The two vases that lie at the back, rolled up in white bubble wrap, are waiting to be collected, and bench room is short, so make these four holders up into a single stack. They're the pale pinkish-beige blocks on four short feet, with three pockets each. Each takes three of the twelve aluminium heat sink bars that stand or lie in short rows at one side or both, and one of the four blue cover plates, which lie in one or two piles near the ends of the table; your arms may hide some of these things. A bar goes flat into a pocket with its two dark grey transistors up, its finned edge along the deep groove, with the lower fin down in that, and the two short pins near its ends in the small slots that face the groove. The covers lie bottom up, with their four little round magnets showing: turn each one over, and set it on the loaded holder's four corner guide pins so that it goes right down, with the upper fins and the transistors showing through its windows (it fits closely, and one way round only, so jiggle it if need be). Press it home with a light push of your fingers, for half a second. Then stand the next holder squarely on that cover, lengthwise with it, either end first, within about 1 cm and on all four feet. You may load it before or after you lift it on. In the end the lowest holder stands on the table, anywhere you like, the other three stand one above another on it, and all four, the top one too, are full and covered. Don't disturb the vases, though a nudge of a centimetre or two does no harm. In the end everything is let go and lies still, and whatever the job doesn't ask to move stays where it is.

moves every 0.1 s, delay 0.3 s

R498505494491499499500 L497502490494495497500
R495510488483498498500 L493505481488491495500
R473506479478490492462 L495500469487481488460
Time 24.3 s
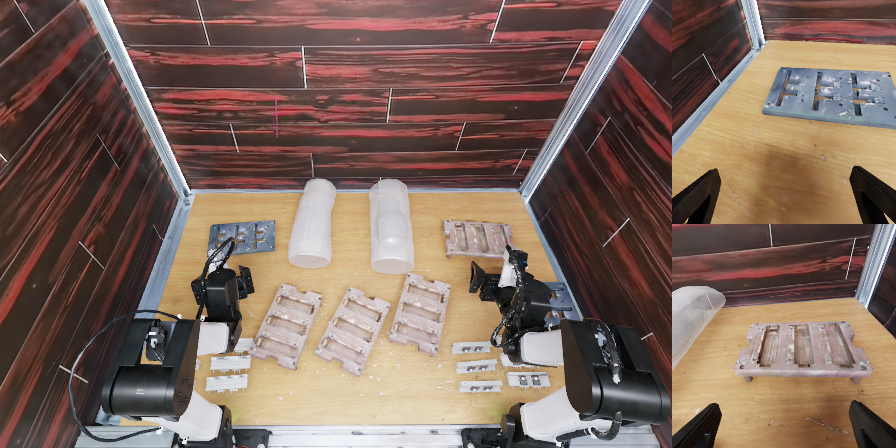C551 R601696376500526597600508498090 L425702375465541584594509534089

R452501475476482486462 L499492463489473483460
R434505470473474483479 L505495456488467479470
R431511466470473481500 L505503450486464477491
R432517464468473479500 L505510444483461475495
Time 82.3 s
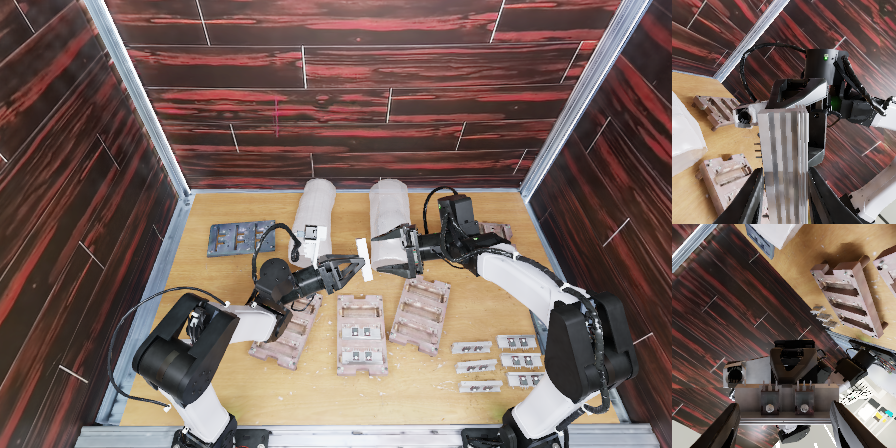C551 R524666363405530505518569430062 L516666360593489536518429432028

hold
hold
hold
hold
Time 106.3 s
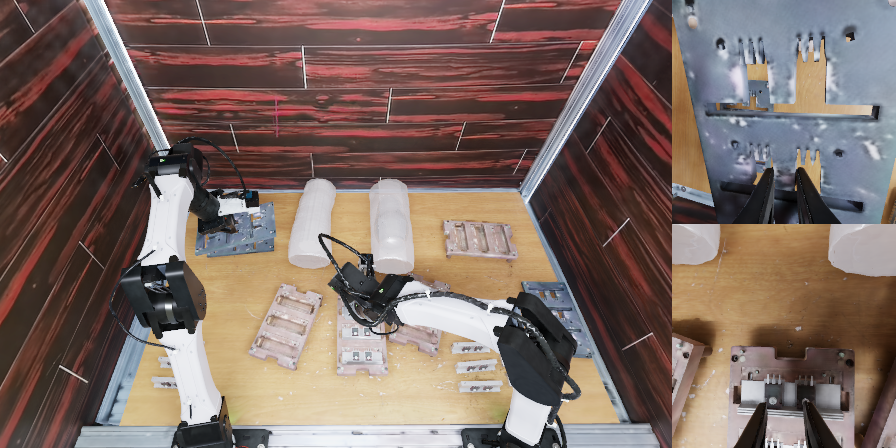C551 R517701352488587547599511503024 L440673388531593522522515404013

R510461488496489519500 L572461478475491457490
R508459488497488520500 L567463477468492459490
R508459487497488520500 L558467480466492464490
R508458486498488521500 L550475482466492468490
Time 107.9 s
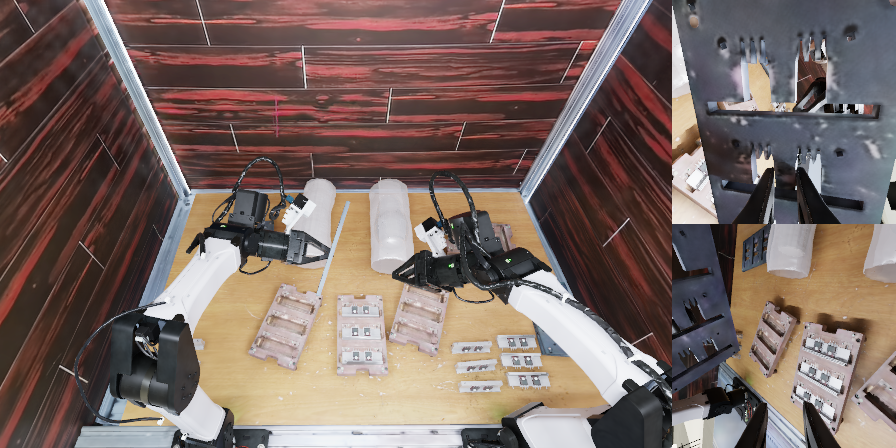C551 R535666349425562525566573517024 L500659358596528502526416452013

R505445485503489522500 L525454486505488475490
R504446490504491521500 L525451487505484472490
R493461491504493517500 L532452479501482468490
R482473492503494513500 L536453470498481464490
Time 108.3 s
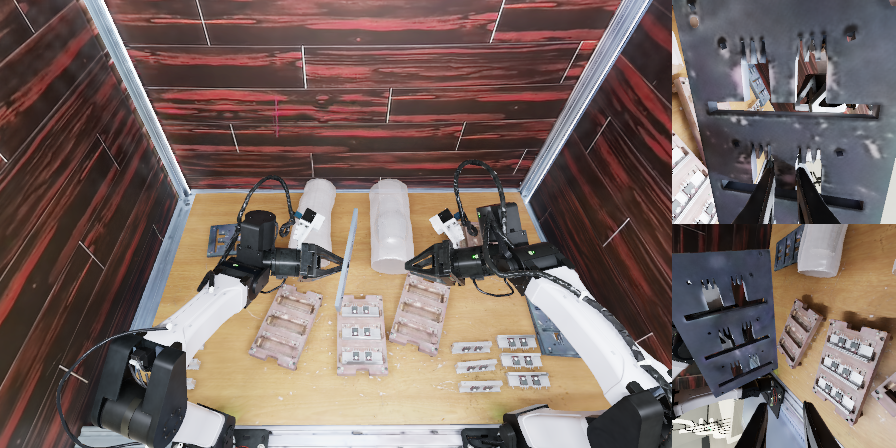C551 R540656349414547520550585518024 L509659351599515505516409463013

R477484489502494508500 L538462462497486468490
R477492484501494505500 L535469461498490474490
R486491487501496504500 L517466482502491479490
R494490490502498503500 L502467500505490483490
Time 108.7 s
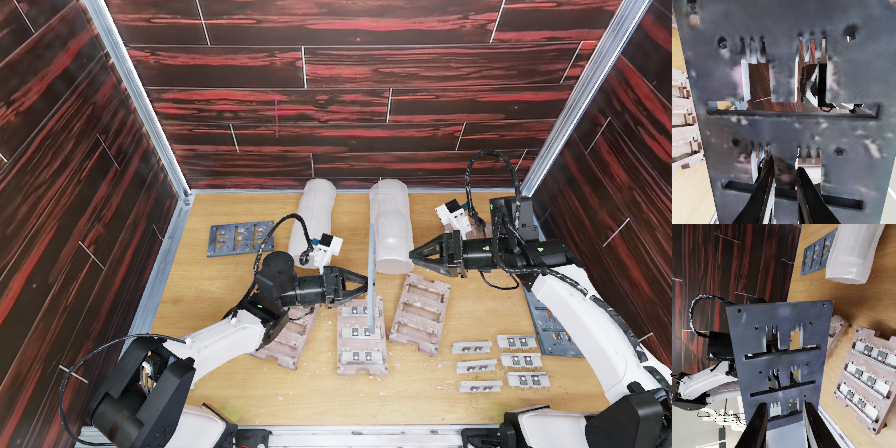C551 R539650349408535517538590521024 L523661339599501513504403477013

R499487493503499503500 L492466511507489485490
R499487493503499503500 L490467511508490487490
R500488492503499502500 L491470507508493489490
R500488492503499502500 L492472505508494490490
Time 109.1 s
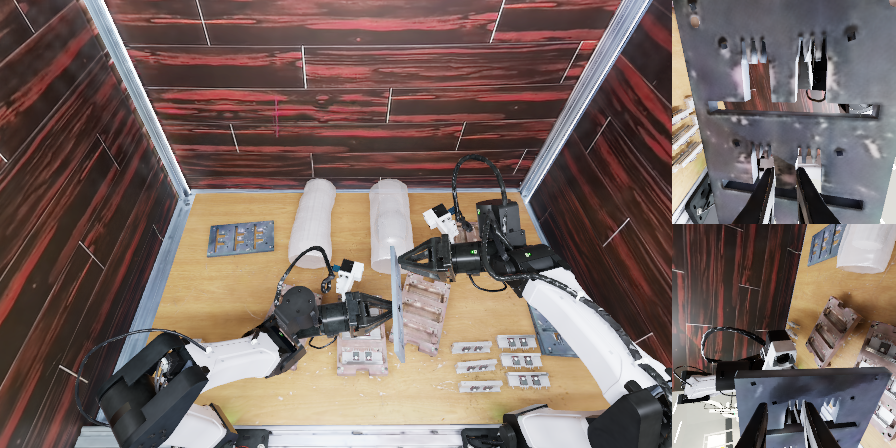C551 R534651348407534514536591520024 L532661329599493514495401484013

R500489492503499502500 L493473502509496490490
R499491494 L494476500508497491490
R499496496 L495479498507499493490
R499500498 L496483498505500495490
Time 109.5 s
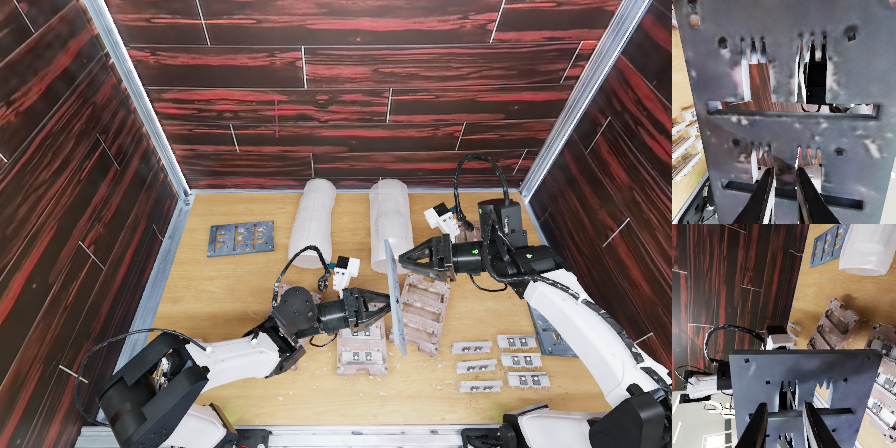C551 R534649347407532514535591521024 L531659331597489520493402483013

L497488498504500496490
L499492498503500498490
L500497498
hold
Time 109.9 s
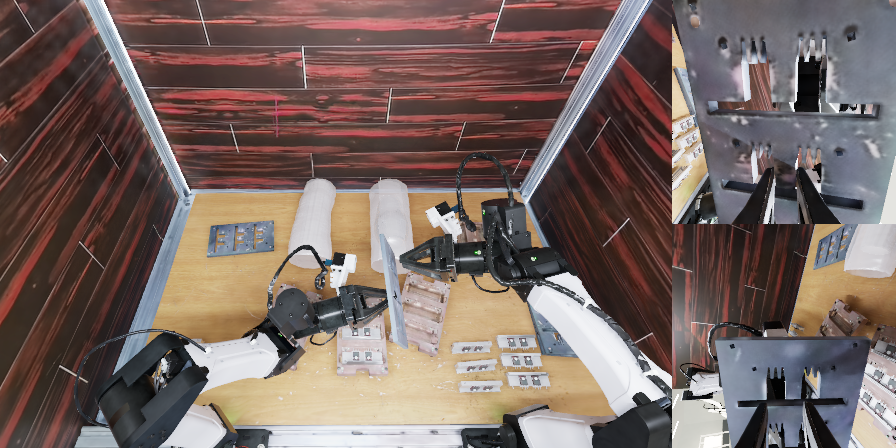C551 R534647346406531515534591523024 L530655332596483521488403478013

L501502499
L501503499
L501503500
L501503500
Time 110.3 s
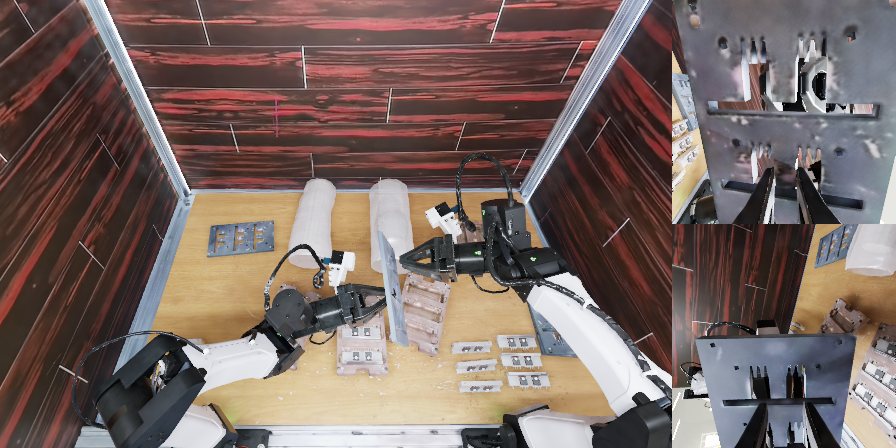C551 R534647346406531514534591523024 L530653332596480521485404476013

L501503500
L501503501
L501503501
L500502501
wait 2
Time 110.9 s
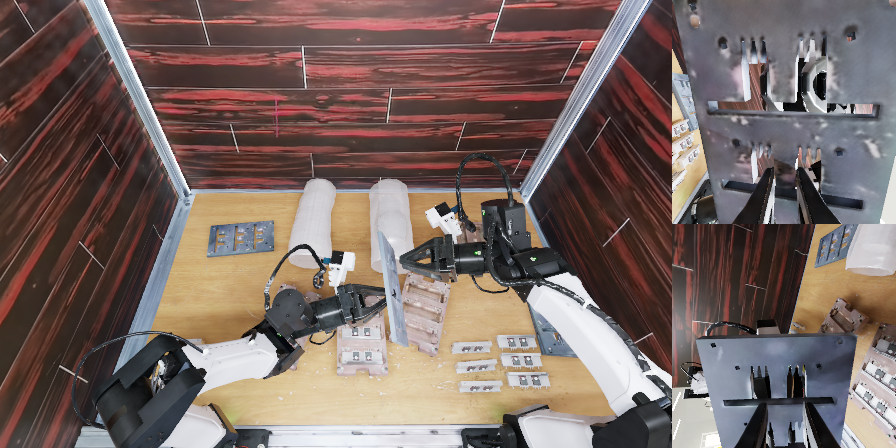C551 R534647346406531514534591523024 L530653332596481521486404475013

hold
hold
R497500500
R494500499
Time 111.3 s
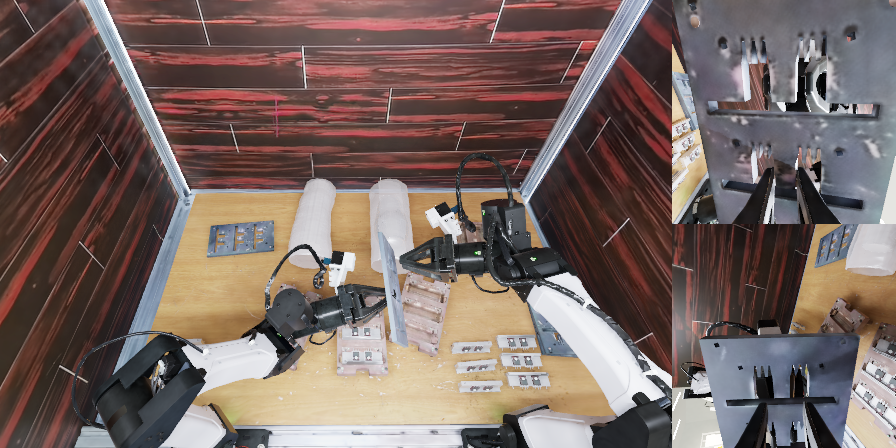C551 R534647346406531514533591523024 L530653332596481521487404476013

R492500499
R492502501
R493502503
R494503504
R497502505
R499502505
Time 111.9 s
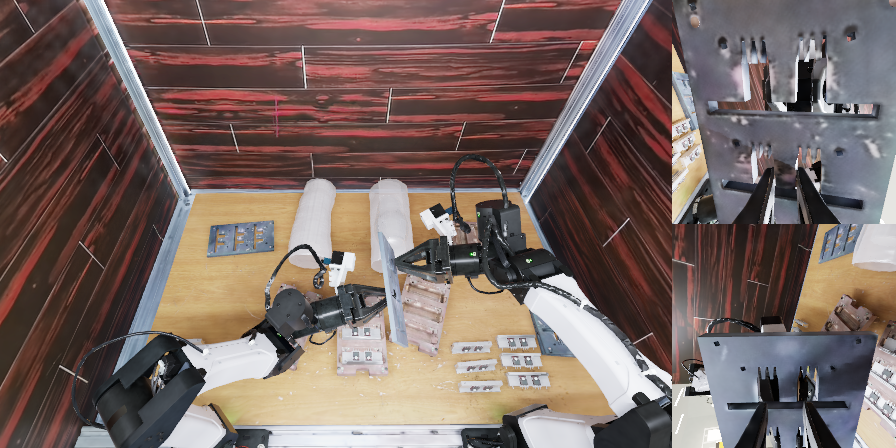C551 R531647344405530512532592523024 L530653332596481521487404476013

R500502505
R501502504
R501502504
R501502504
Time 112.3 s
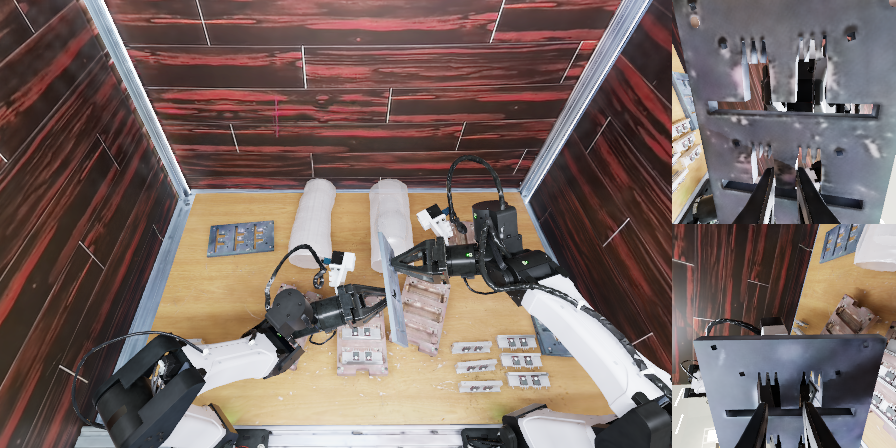C551 R530648344405530512532592524024 L530653332596481521487404476013

R500501503
R500501502
hold
hold
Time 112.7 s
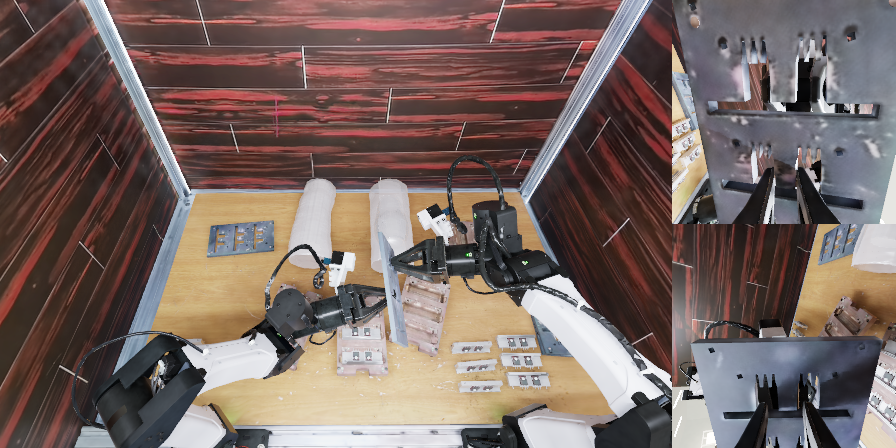C551 R530648345406531513533592523024 L530653332596481521487404476013

hold
hold
R497501500
R495502501
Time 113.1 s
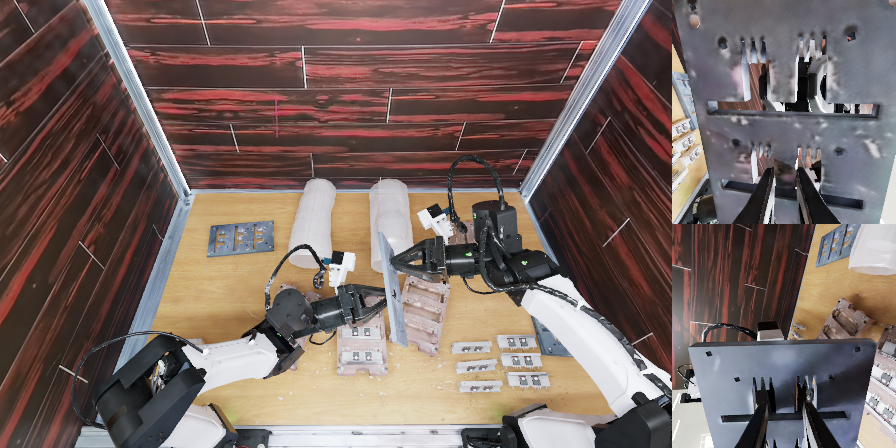C551 R530648345406531514534591523024 L530653332596481521487404476013

R495502501
R495503502
R495504502
R496503502
R498503502
R499501502
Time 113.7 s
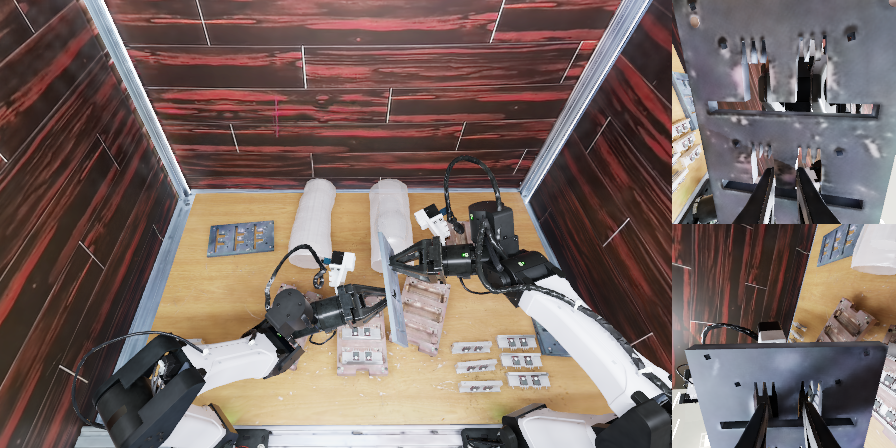C551 R529648345406531514534591524024 L530653332596481521487404476013

hold
hold
hold
hold
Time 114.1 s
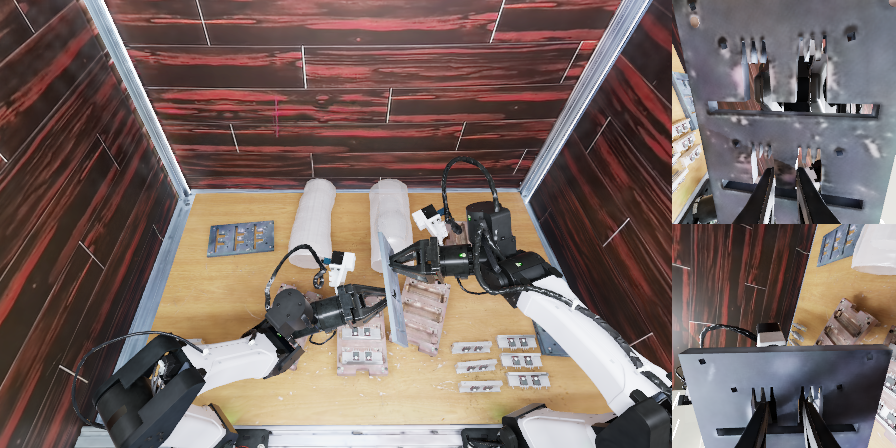C551 R528649345406531514534591523024 L530653332596481521487404476013

R500501501500500500477
R500501500500500500477
R500500500500499500490
R500500500500499500489
R500500500500499500489
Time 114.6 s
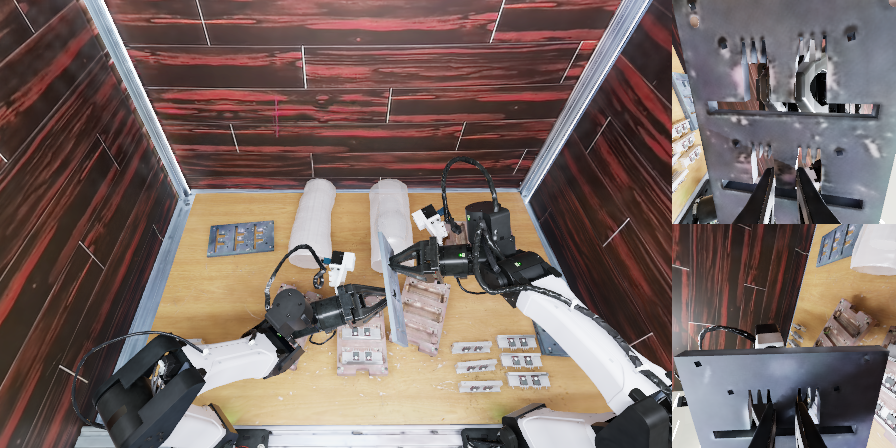C551 R528649346406531514534591523012 L530653332596481521487404476013

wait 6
L500500500500500500514
L500500500500500500510
L500500499500501500508
R500496499 L501502500
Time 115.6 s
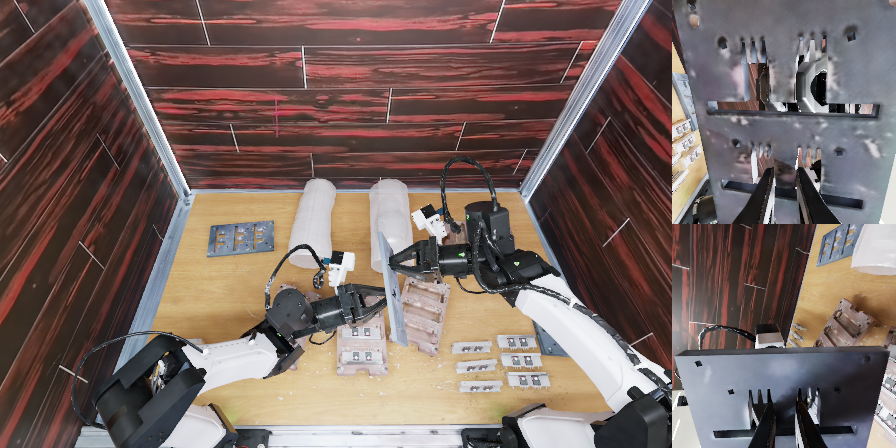C551 R528649346406531514533591523012 L530653332596481522487404476014

R500496499
R500496499
R500496499 L494504499
R500496499 L488506500
R500496499 L476510499
R501496500 L466514499
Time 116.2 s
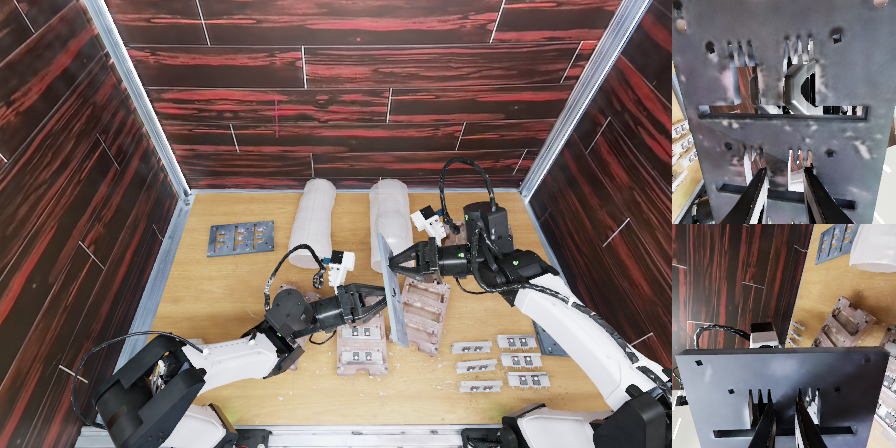C551 R528650346406532513534591522012 L529653332596481521486404475023

R500496500 L473519498499499510500
R500495500 L486522499499499519500
R503519504499506486490 L484527501507495530500
R506543508496512470490 L476536506514491538500
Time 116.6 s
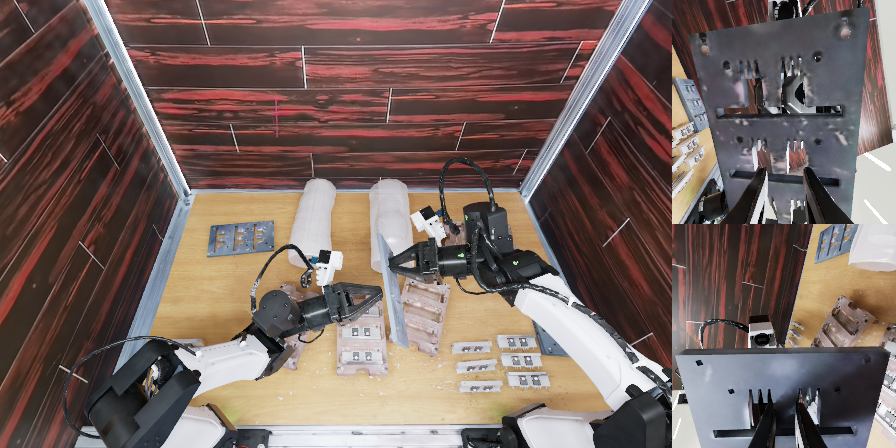C551 R528650346406532513534591522012 L522654333595480523486405473023

R504559509494514458490 L465548509520489546500
R502571511492514451490 L460559508522489551500
R502578511490514448490 L457565506522492555500
R504577510490514447490 L454566504522495557500
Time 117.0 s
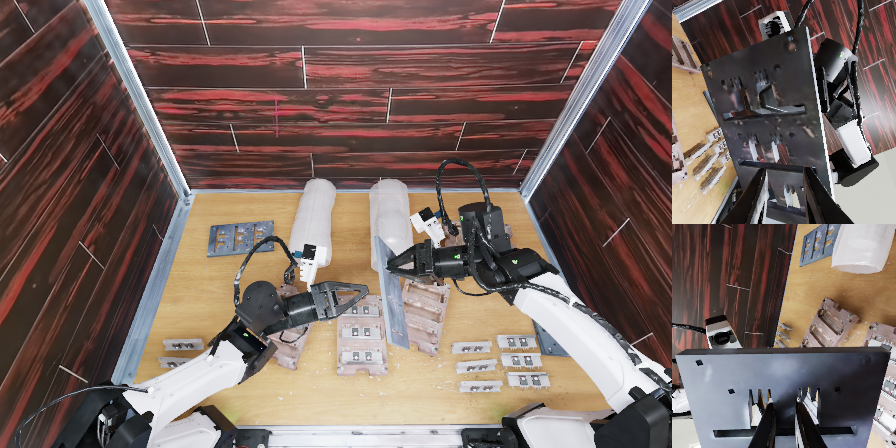C551 R527654346412544518547586520012 L515652334596493528506409458023

R505572508492514447490 L452564503521502558500
R505568507493514448490 L451560501519507558500
R502564507494513453490 L450557499516514558500
R500562508494512456490 L450556496513520558500
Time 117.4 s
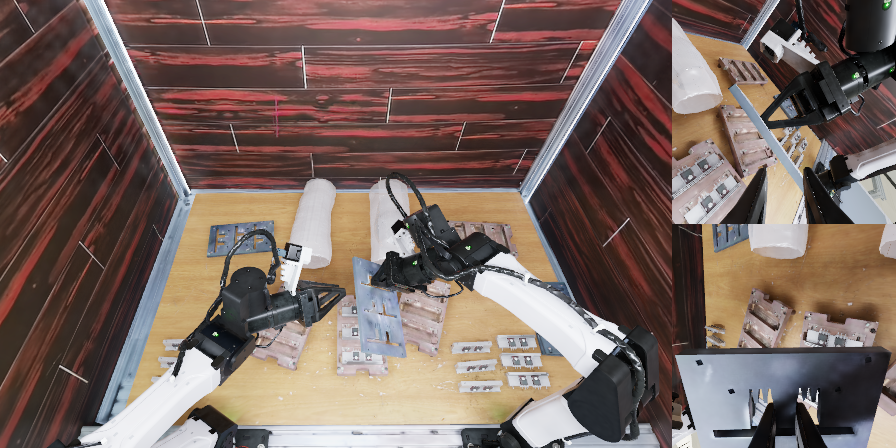C551 R522673348443580518582556510012 L503659338588524541546437437023

R501555507495509466490 L449555495509526556500
R501547505497507474490 L449553492505531554500
R508536500498505483490 L449550490501538550500
R510527499498504488490 L450547487497543546500
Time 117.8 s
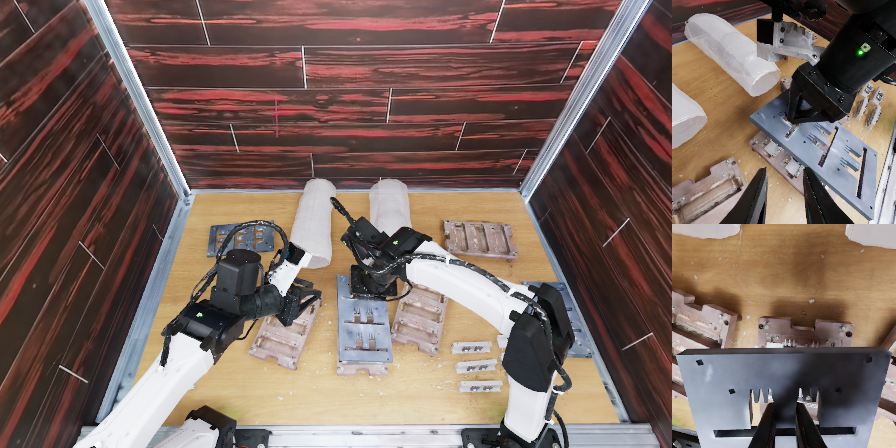C551 R516691351481597516598518503012 L489668343571554545562483423023

R512522498498503491490 L450545486493547540500
R513523496498502491490 L451542483490551536500
R513523496497502491490 L451540483485551530500
R514523495497502491490 L453536484482551526500
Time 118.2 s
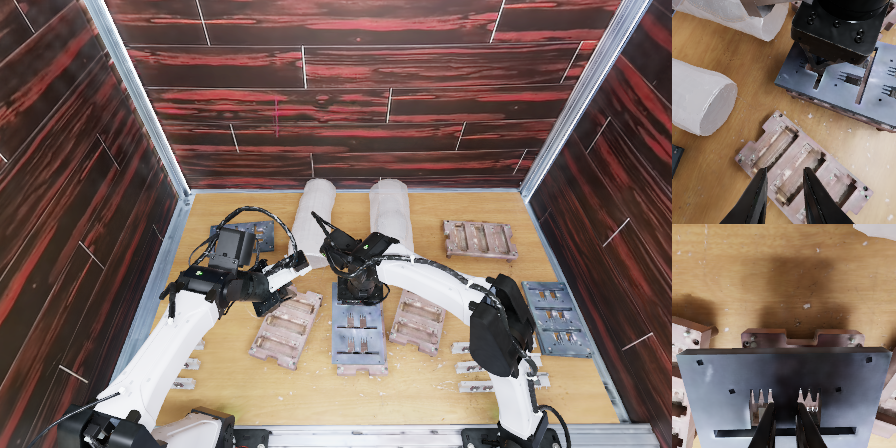C551 R514699352494599515600506500012 L476678348551580533536515408023

R513520495497502492490 L461531486481540519500
R513519495497502492490 L470526486482530514500
R513518495497502492490 L482517479484519509500
R513517495497502492490 L489510475486511505500
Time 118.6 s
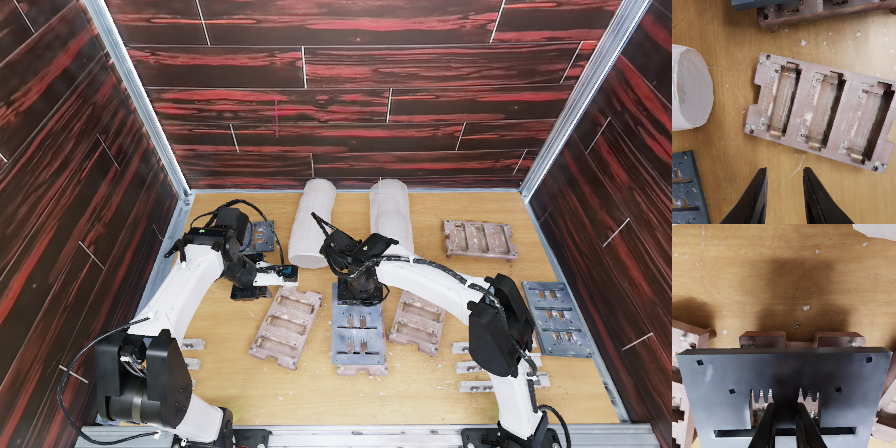C551 R514700352494599516600506499012 L462688354534594511489515402023

R512516495497501492490 L494505473486506503500
R509512496497501494490 L495504474487503502500
R506505497498500496490 L496504475487501501500
R504500497 L497506475486501501500
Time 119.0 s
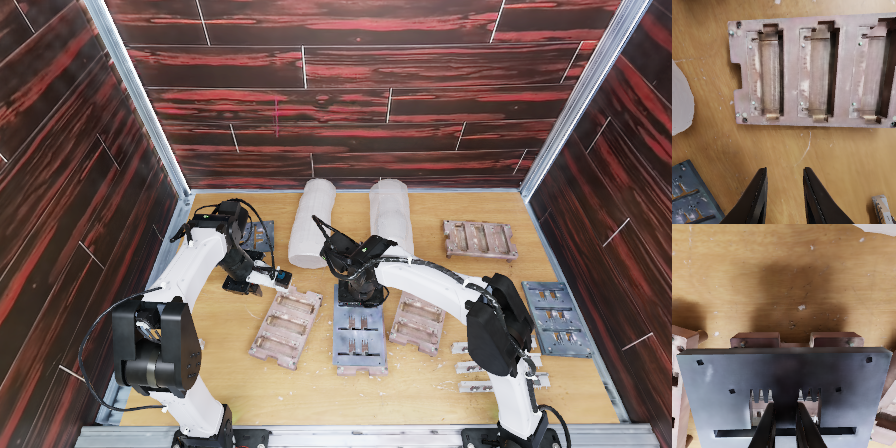C551 R515703352497599515600503498012 L457692356526597502470510405023

R502499498 L497506476487500501500
R501499499 L498504480489500501500
L499502484492500500500
L499500488494500500500
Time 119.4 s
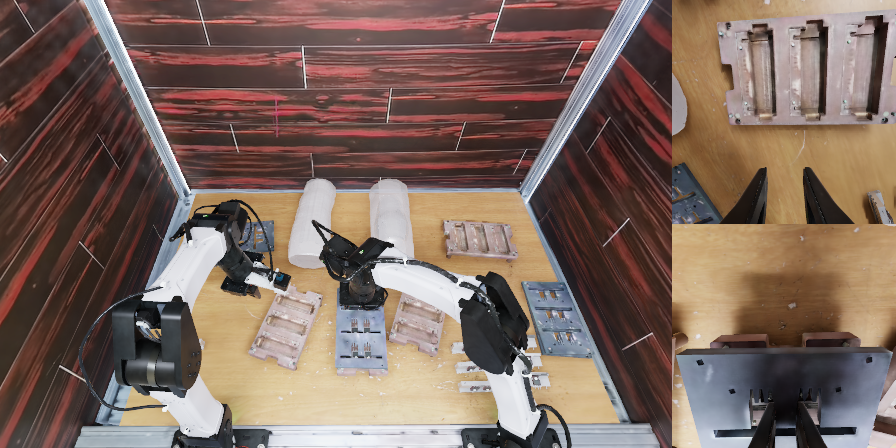C551 R517705351501599514600499498012 L457693354525597499468507406023

L500500493497500500500
L500500497
hold
hold
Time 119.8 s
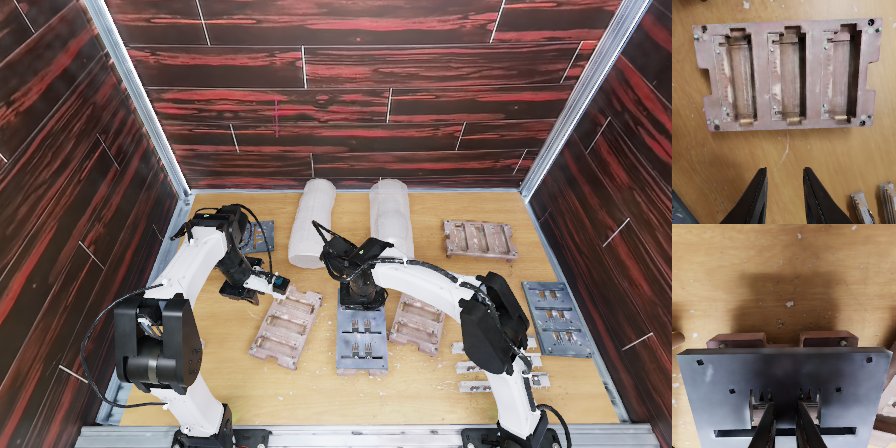C551 R517705351502599513600499497012 L456693351524597491467500405023

hold
hold
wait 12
R499502499
R499505498500498500490
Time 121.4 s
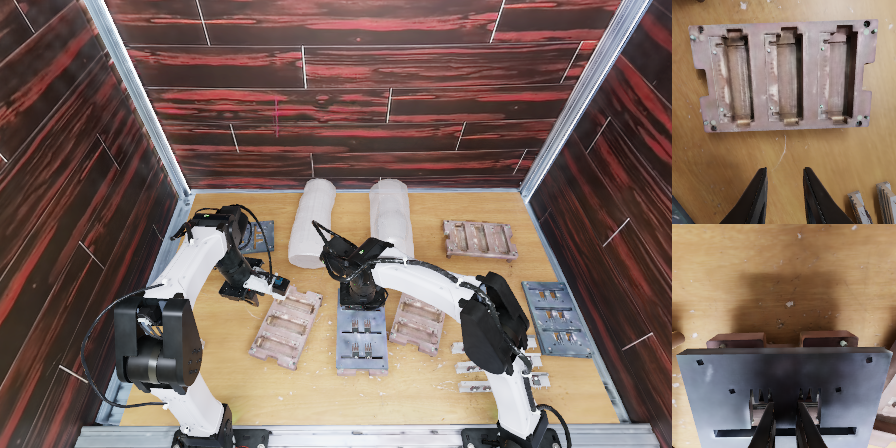C551 R517705351502599513600499498012 L456693350524597491467499405023

R500507498
R501509497
R500510498
R499507499
R498505500
R498503500
R499503500
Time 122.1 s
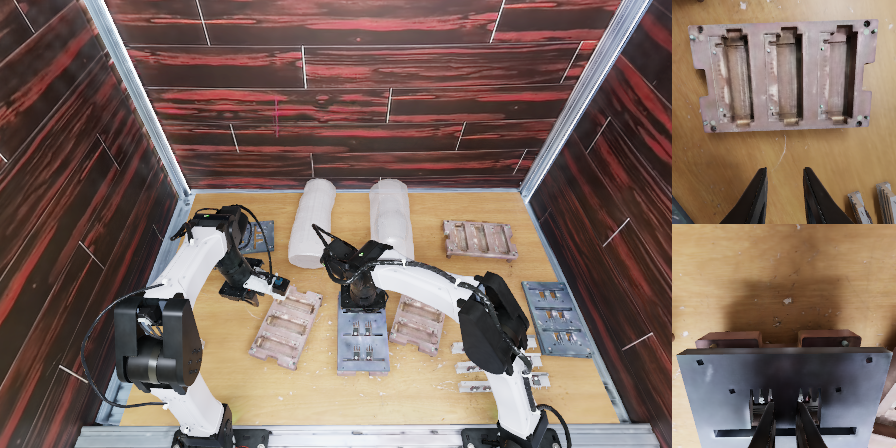C551 R518707350502599512600498498012 L456693350524597491467499405023

R499503499
R499503499
R500503499
R500502499
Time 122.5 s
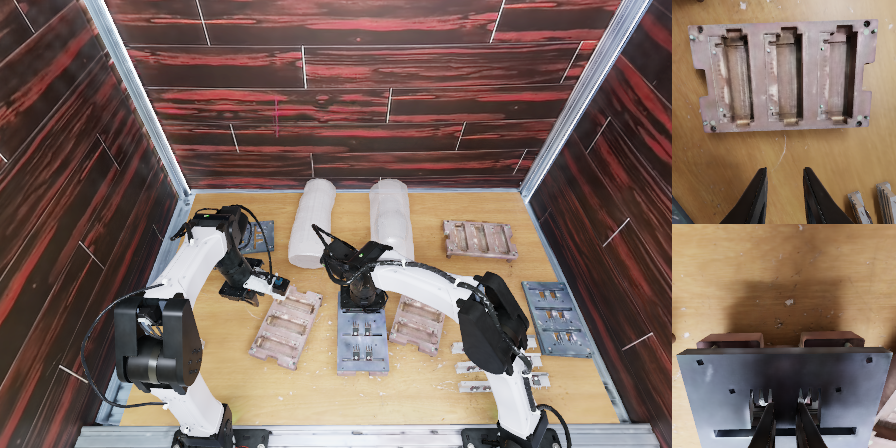C551 R517708350502599513600498499012 L456693350524597491467499405023

hold
hold
hold
R500501500
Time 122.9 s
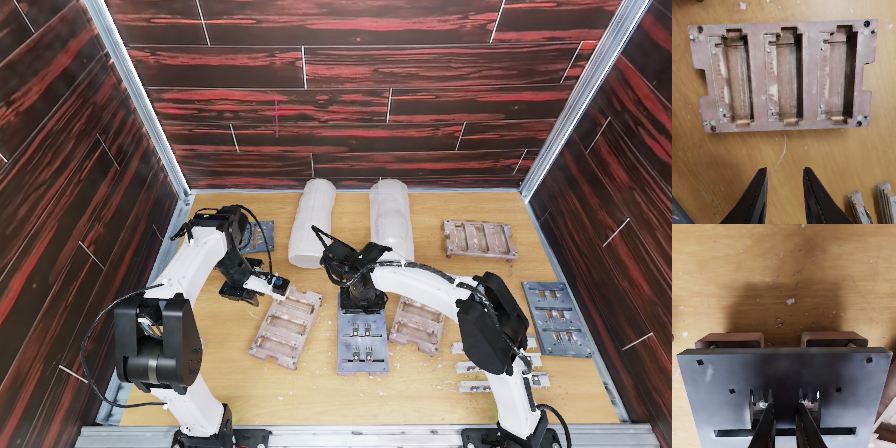C551 R517708350502599513600498499012 L456693350524597491467499405023

R499502501
R499502501
R500502500
R500502500
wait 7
R500501500500500500514
R500502500500500500509
R500501500500500500507
hold
hold
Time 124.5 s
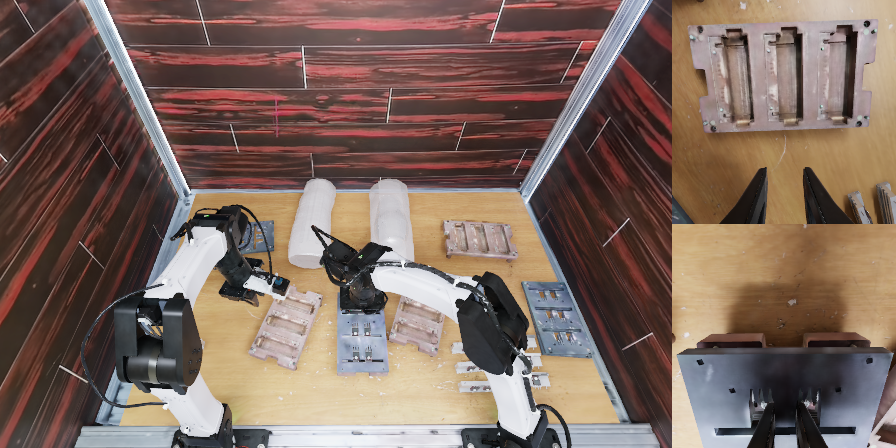C551 R517708350501599513600499499017 L456693350524597491467499405023

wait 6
R500496497
R500491495
R500491488
R501491482
R501493481
R501493483
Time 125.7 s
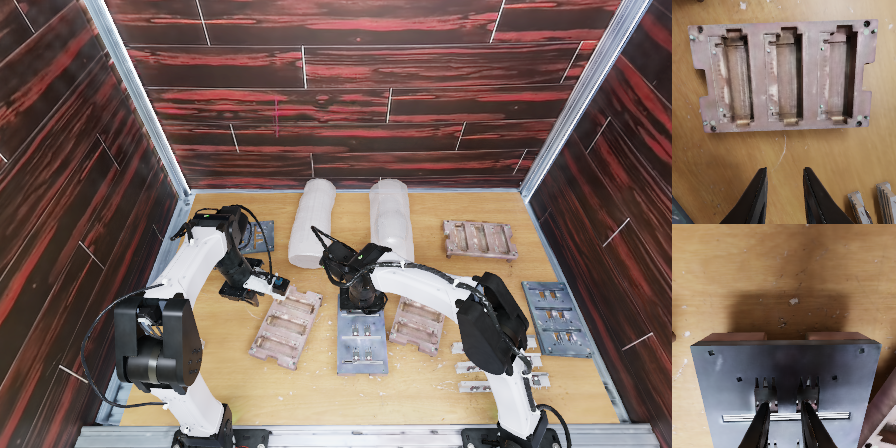C551 R517709350501599513600499500021 L456693350524597491467499405023

R501496486
R501499491
R501504494
R501509494
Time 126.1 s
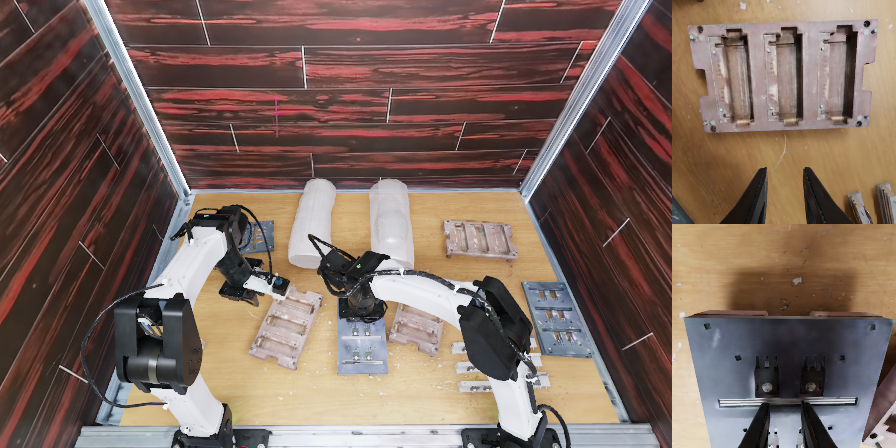C551 R516709346502599514600498501021 L456693350524597491467499405023

R501511494
R502514493
R502517493498501498500
R502520493497501498500
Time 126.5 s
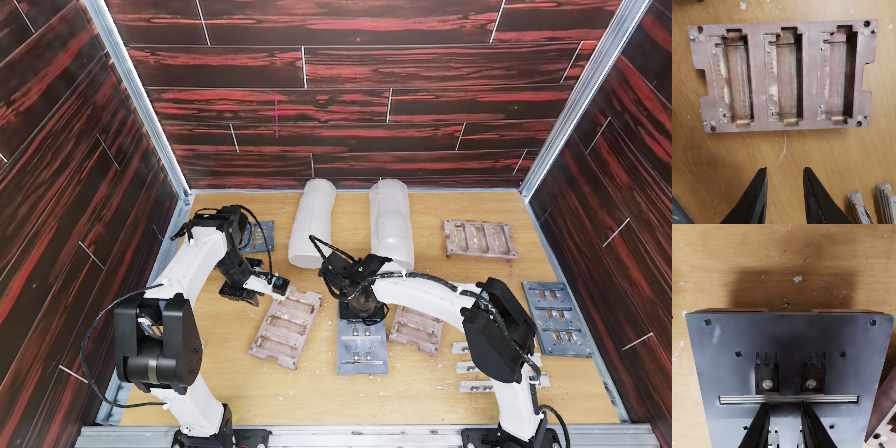C551 R516709345500599515600500501021 L456693350524597491467499405023

R502523493497501498500
R502526493497501498500
R502525493496501498500
R502525493496502497500
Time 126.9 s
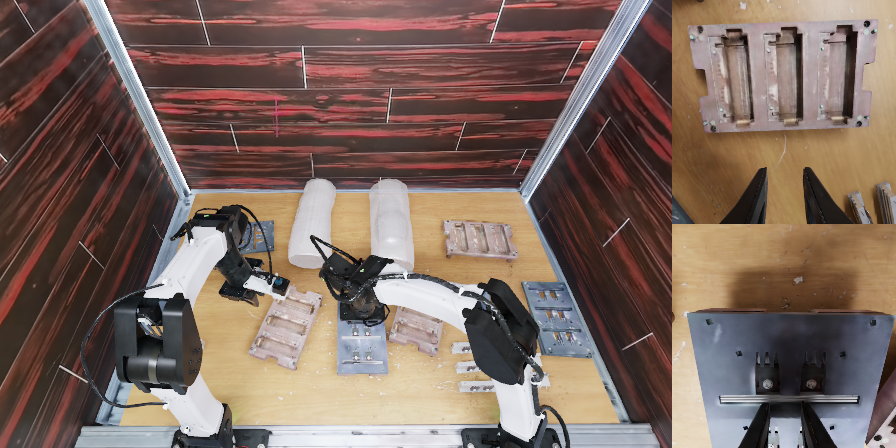C551 R516709345499599517600501501020 L456693350524597491467499405023

R503525494495502497500
R503525494495502497500
R503525493495502497500
R503525493495502497500
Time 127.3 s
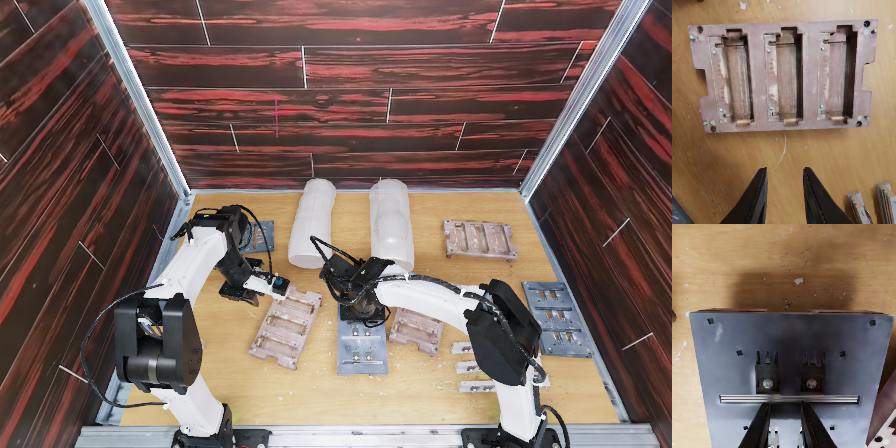C551 R516709345499598518600501501020 L456693350524597491467499405023

R503525494495502497500
R503525494495502497500
R503525493495502497500
R503525493495502497500
R503525494495502497500
R503525494495502497500
R503525494495502497500
R503525494495502497500
R501506497496502498500
R498487501497502499500
R498485501497502499500
R499484501497502499500
R502487499
R504490498497502498500
R503494498498502498500
R502495500
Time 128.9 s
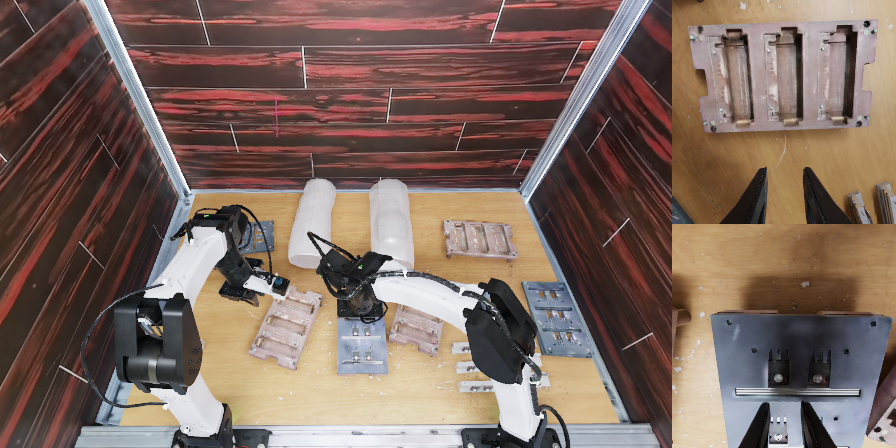C551 R515706346499599516600501501020 L456693350524597491467499405023

R504484502499500500500
R505472503501499500500
R527472502503498501540 L504490505501497500500
R550477499505498502540 L507481510503494500500
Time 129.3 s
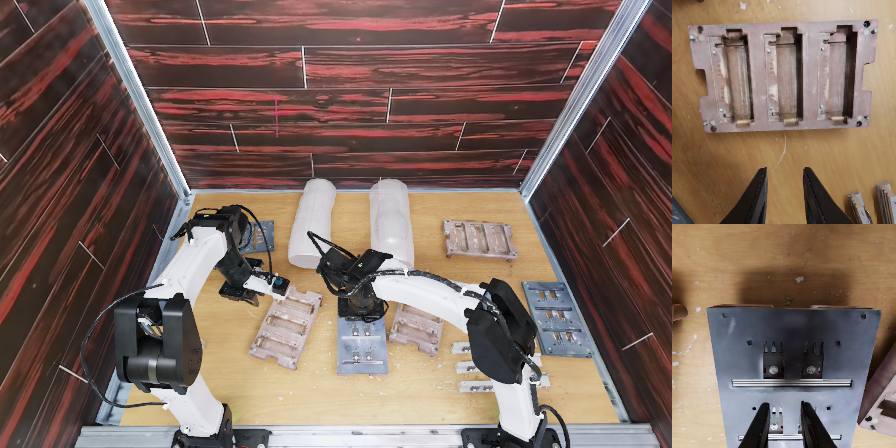C551 R516705345500599515600499501020 L456693350524597491467499405023

R576484494505498502524 L529497512504495499528
R582486495507497503500 L550518511504496499528
R578490496508495503500 L554537502501499499516
R575495495507494503500 L545544500499500499500
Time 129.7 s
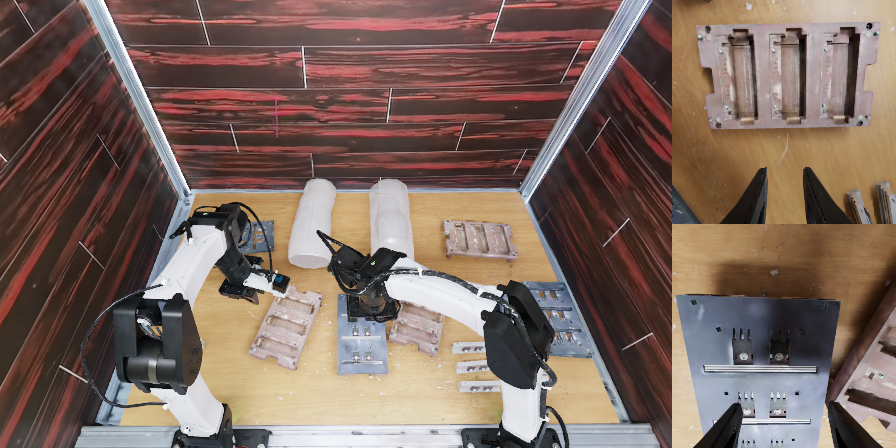C551 R526702343502599514600497503060 L457691352524597493470501405029

R574498495507492502500 L523537502499498500500
R574498495507491502500 L509531504498497501500
R572498495507489503500 L503520504499497501500
R572498495508488503500 L502513505
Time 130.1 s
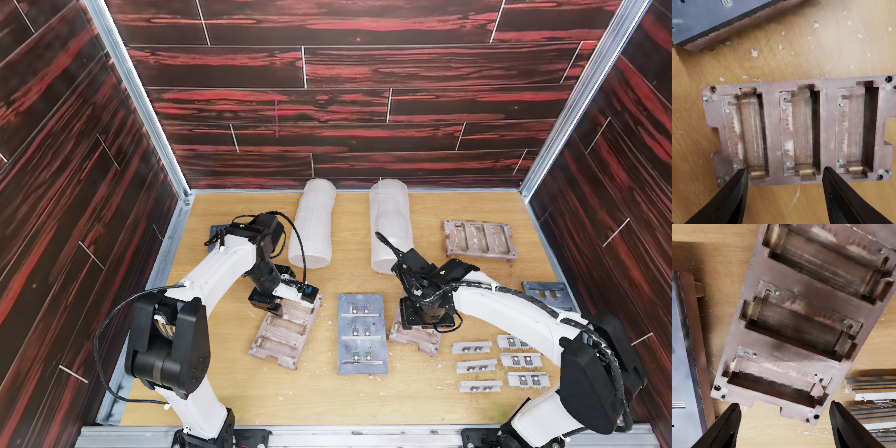C551 R555702338502599516600497502061 L472700349525597492465501406050

R572499497509488502500 L501510505
R571499498510487502500 L501509504
R573502500510492501500 L501509502
R576505501510496500500 L500509502
